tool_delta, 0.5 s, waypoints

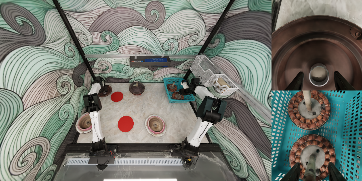R 491 682 553, -6 85 52, 99 -1 14, 46. L -382 763 640, -10 90 42, 97 0 24, 56. Camera 795, 0 76 65, 100 0 0

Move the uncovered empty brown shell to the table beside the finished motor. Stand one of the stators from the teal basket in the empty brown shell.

R495497510502498500455 L496501507500499500460
